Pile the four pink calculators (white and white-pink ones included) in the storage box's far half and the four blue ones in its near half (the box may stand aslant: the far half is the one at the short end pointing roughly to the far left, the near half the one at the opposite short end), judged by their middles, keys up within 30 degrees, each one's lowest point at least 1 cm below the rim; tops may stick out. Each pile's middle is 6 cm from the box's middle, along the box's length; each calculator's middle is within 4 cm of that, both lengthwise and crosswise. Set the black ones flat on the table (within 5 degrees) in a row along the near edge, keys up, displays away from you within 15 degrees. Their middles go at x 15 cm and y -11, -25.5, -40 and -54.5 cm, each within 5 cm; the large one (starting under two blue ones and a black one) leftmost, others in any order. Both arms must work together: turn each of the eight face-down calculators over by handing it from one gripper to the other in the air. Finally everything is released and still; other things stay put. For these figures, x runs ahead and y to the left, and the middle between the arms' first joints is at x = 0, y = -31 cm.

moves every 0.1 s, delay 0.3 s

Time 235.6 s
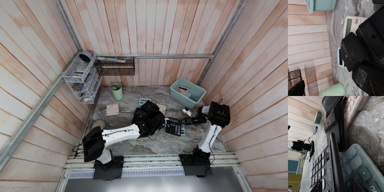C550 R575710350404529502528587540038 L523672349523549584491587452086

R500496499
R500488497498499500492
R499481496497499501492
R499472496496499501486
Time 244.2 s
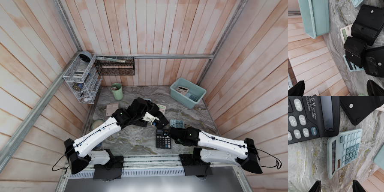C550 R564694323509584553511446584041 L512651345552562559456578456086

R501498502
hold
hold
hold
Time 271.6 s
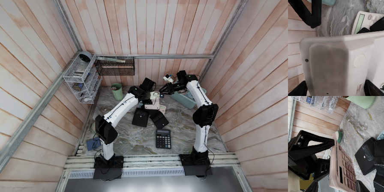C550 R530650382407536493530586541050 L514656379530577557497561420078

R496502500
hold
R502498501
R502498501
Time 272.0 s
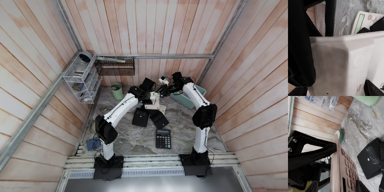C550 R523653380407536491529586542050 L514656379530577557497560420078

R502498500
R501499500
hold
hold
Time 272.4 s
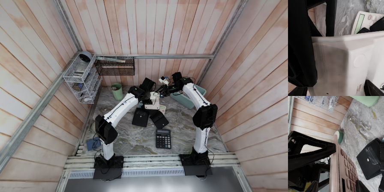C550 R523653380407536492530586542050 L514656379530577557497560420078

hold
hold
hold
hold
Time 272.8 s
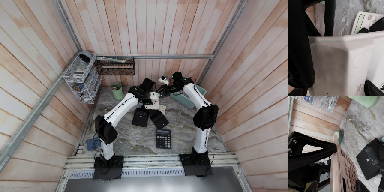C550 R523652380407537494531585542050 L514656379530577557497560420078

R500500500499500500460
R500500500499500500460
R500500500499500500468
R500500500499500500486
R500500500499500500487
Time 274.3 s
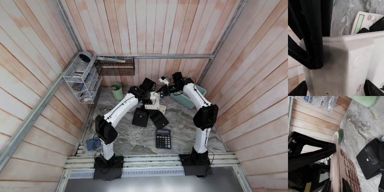C550 R523652380407537493531585541015 L514656379530577557497560420078

R503498503506498500490 L483492479492493503500
R513495511516498499490 L482488475487484501500
R522493518524497497490 L483487475484476499500
R539490530535498495490 L495502483481468497500
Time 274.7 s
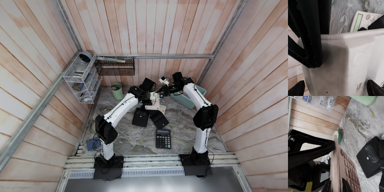C550 R524652379408538493532586540015 L513656378529578555497559419086

R552488539542499492490 L505526494478462497500
R560489542548499489490 L515557504477460498500
R562491542551499486490 L519572508479460499500
R562497541551497483490 L517577507483462498500
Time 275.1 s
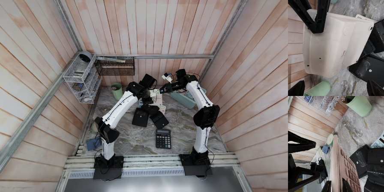C550 R531647385409541502534573559015 L512647374525581553517551415086

R561500542552496480490 L517574508489463496500
R562501544554495476490 L512570505492467497500
R563505546554495473490 L510571504494471498500
R565511546552496470490 L505562501495479501500
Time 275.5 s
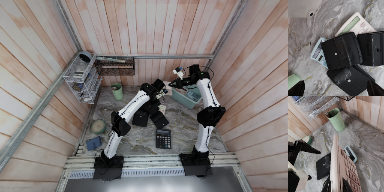C550 R552643398415546524542534584014 L520668377511590541547532418086

R568517546550496468490 L500552498496485503500
R567527539542498469490 L499532498498490504500
R565525532538499471490 L498519499499494504500
R552520521529500478490 L498513500500496504500
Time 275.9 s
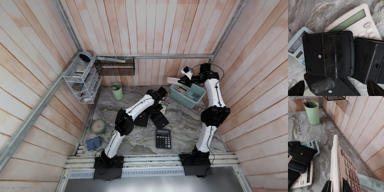C550 R572644410425548545543484589014 L522688376502594535566525429086

R540510512522500483490 L497511500500497504500
R523493507518500488490 L496511500500498504500
R513484504515499492490 L496512499499498505500
R505481502513499494490 L495512498499498505500
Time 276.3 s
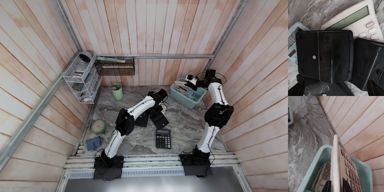C550 R591660417437553557537456582014 L522692376501594534570524432086

R502482502511499496490 L496511498499498504500
R501485501509499496490 L496507497499499503500
R502486501508499497490 L496504498
R502486501508499497490 L497502498
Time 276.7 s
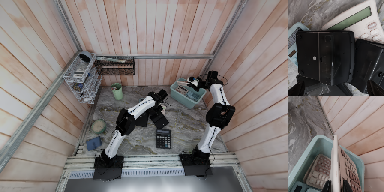C550 R596660418440552561535449579014 L522693376499594535570525433086

R502486501508499497490 L498501499
R501487501507499497490 L499501499
R500490500505499498490
R500495501
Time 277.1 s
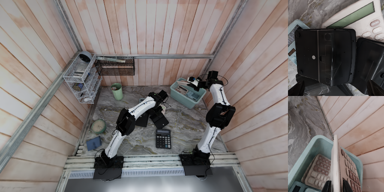C550 R596660418440551561534447578014 L522694376497594535570526434086

hold
R500503500
R500503500
R500503500
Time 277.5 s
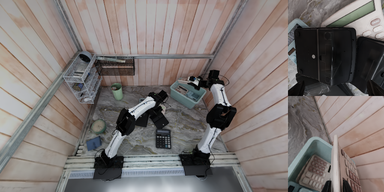C550 R596656418441549564532441574014 L521694375497594534570526434086

R500502500
R500502500
R499502500
R499502500
R500502500
R500502500
R500497503501501506490 L500507501498500502500
R500492505504502511490 L499515502497501505500
R502502506505503512490 L501520506497501505500
R506509504506503511490 L502520509498501504500
R506518505506503507490 L503513511
R505523508508502504490 L503507511
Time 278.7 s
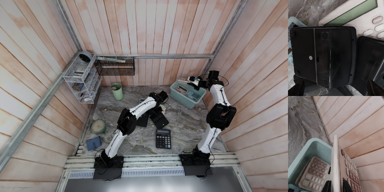C550 R596658419439546564535443574014 L522698376494595532569526433086

R502528511507501502490 L501503510
R500533513506501501490 L501502510
R499535515504500501490 L501503511503500499500
R497543516 L499506511
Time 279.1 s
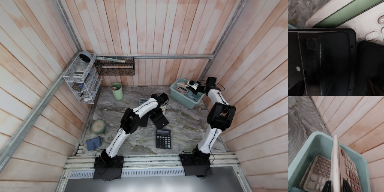C550 R597670419438543566542447574014 L523705376491595528568527432086

R496541512499500502490 L498507510
R492534508498500503490 L496509509
R492520506499500502525 L496509507
R493512505499500501525 L496508505
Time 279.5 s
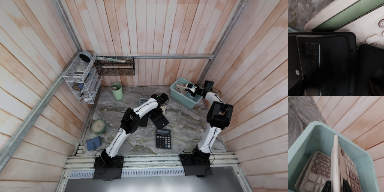C550 R598680422439541568542444572014 L523706378492595530568527432086

R495508503499500501520 L498506502
R496508500497501502500 L499504500
R493502495495501502500 L499504499
R489495490493501503500 L500504499
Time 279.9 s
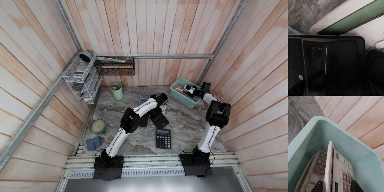C550 R596684423438540568542444572037 L522708380491594532569529433086

R485482487493501503500 L500503499
R483468484493501502500 L500503497
R487463488496501501500 L500502498
R491465493498501500500 L500502497
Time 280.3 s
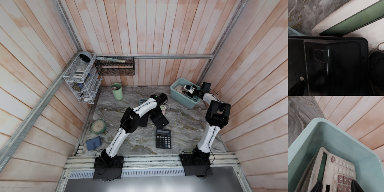C550 R595683423437540567542445572038 L522708381491594533569530434086

R497477498 L500502497
R498488499497503500500 L500502497
R498496499496503500500 L500502497
R499498499496503500500 L500501497
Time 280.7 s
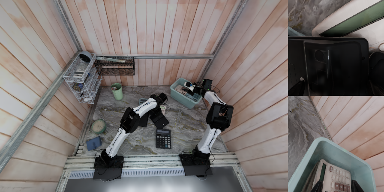C550 R591671420436539566541444572038 L521708381491594533568530433086

R499497499497503500500 L500501498
R500497500497503500500 L500501498
R500496500498503500500
R500496500498503500500
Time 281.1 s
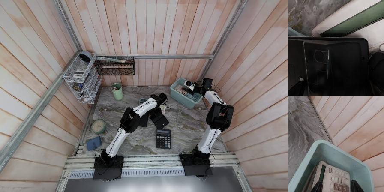C550 R591670420436539566542445573038 L521708381491594532569529433086

R500496500
R500497500
hold
hold
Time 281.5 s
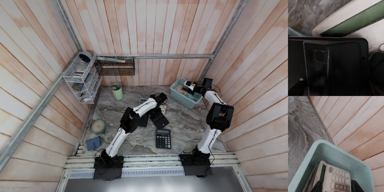C550 R591670420437540566543446573038 L521708381492594532569529433086

hold
hold
hold
R494495494493503509500 L500500499499500501469
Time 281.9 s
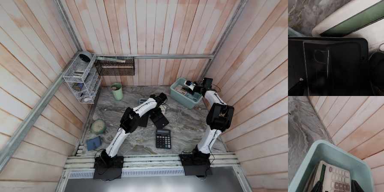C550 R591669420438540567544447573038 L521708381492594532569529433086

R488491487486506518500 L500501499499500501469
R477486476478509527509 L499502500499499501476
R468487466472510533509 L498501501499499501476
R460491461467510537509 L496498499498499502476
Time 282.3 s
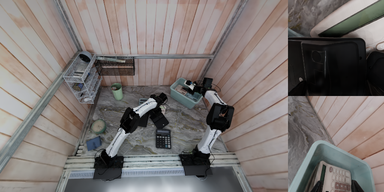C550 R590668419438540567547450573038 L522708380492594532568529432081

R457493460465510539505 L494496496497499503490
R457495460464509539500 L493485492496499502490
R457495461463509538500 L493473490495499502490
R458493462462509537500 L502453489494499492490
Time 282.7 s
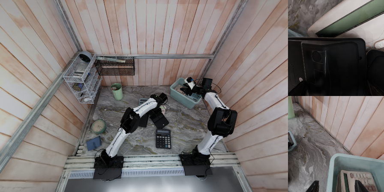C550 R581662410434538564564485575048 L522708380492595531567528432081

R457493462461509536500 L511436491495498483490
R458493462460509535500 L513417490494496470490
R459494463460508534500 L513404489493495461490
R460493464459508533500 L505394486492494456490
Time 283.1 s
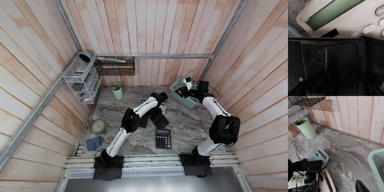C550 R567658397427536558568534565050 L523704374494598519567518428080

R460494464458508532500 L502382484493494453490
R462493465461506528500 L497389487497495458490
R464494467464505525500 L494405489500496464490
R471497475473503518500 L494433494502497475490
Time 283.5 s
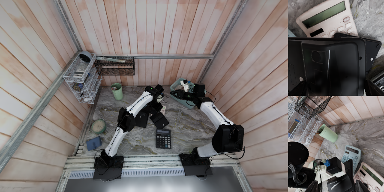C550 R553654383420532551554575538050 L525686370524597505573486433080

R477501481481501512500 L494452500504498483490
R487505492489501506500 L499462505508499488490
R494508498495501503500 L500466505510499491490
R499509502 L500467505511499493490
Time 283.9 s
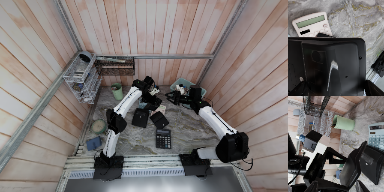C550 R541650371414529542535593510050 L521667367551586500569459440080

R500509502 L500465506512499493490
R500508502 L500463507512499493490
R500507502 L500463507512499493490
R500508503 L500465507512499493490
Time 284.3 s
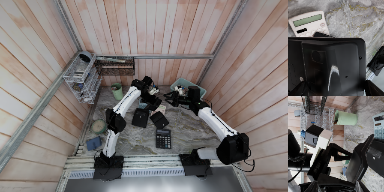C550 R538650369413528540531595502050 L521667366553585497568456442080

R500508503 L500470505510499494490
R500507502 L500481504507499496490
R500504502 L500495504503499499490
R500502502 L501505504
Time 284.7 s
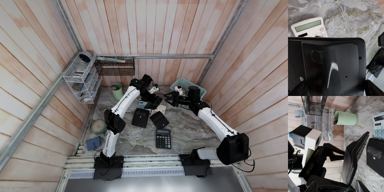C550 R538650369413528540531595502050 L521661367556583503567457439080

R500501502 L501508503
R500502501 L500508502
R500503501 L500508502
R500503500 L500509502
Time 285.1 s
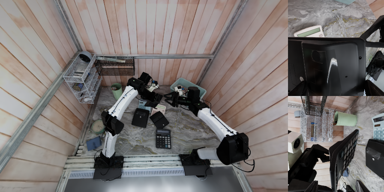C550 R538651369413527541531595503050 L521655367559580508565458437080

R500503501 L500508502
R500503501 L500508502
R500503500 L500508501
R500503500 L500505501
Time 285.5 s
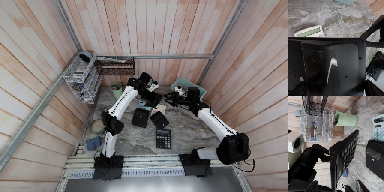C550 R538651369413527541532595504050 L521655367559580508566458437080

R500502500 L500503500
L500502500
hold
hold
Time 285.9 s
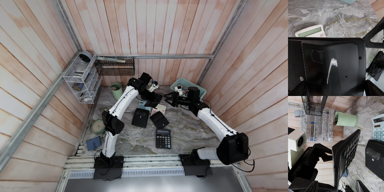C550 R538651369413527541532595504050 L521657368558581508566458438079

hold
hold
hold
R496502506500502499500
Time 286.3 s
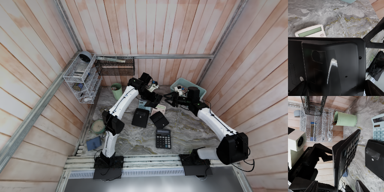C550 R538651369413528541532595504050 L521657368558581507566458438079

R492504512500503499500
R482507515499503499500
R476504517500502499500
R475499513
R478492512503500501500
R486487509504501502500
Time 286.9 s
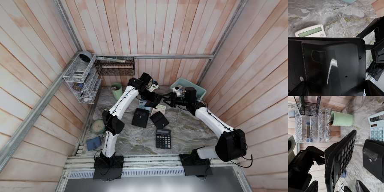C550 R535656371414531540534594500050 L521657368558581507566458438079

R492485508504501502500
R496484507504501502500
R498484506504501502500
R498484506504501502500
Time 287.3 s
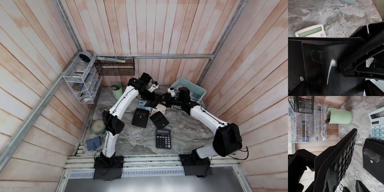C550 R528660372414534538536593499050 L521657368558581507566458438079

R498485505503501502500
R498485505503501502500
R499487504503500502500
R499493502
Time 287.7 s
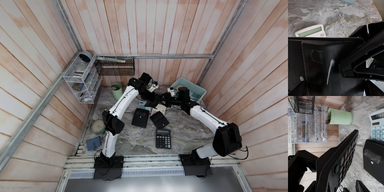C550 R528659373414533539536593500050 L521657368558581507566458438079

R500498501
hold
hold
hold
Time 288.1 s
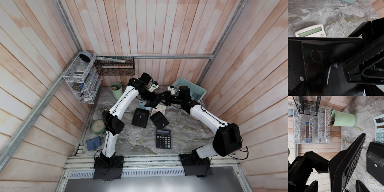C550 R527656374414531540535594502050 L521657368558581507567458438079

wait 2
R500500500500500500460
R500500500500500500460
R500500500500500500468
R500500500500500500485
R500500500500500500485
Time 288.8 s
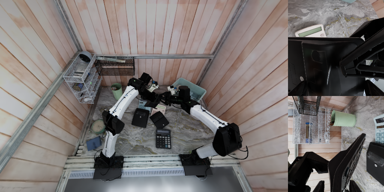C550 R527656374414531540534594502024 L521657368558581507567458438079

R500500500500500500485
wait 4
L500500499500501500514
L500500499500501500509
L498499496498501501508
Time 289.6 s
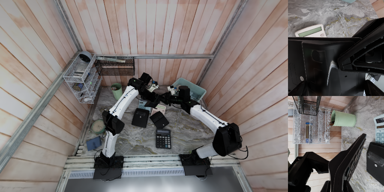C550 R527656374414531540534594502016 L521657368558581507567458438079

L495499493497501502500
R504502498495503499490 L488493493496500501500
R507507497491505498490 L482490494495498501500
R516513491480512494490 L470489506495490500495
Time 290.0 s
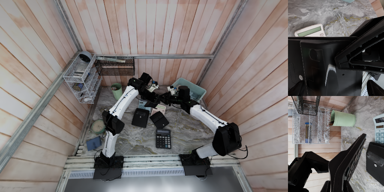C550 R527656374414531540535594502016 L521657368558581507566458438086

R524515486473517492490 L463490518495483498495
R534511475466522490490 L453508523492475499486
R542506466463525489490 L447519524491470500488
R547505455460527488490 L452532518492471499483
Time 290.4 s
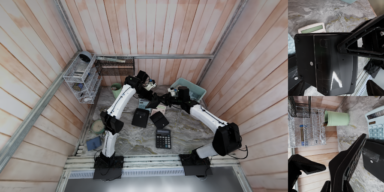C550 R529661373417539540538592488016 L515653369558581507568456442084

R550509447458527487490 L460538518495473498488
R552517439455526486490 L468549515497476496492
R552521433454525486490 L472553515499479495500
R550524430453523486490 L472552509499481494500
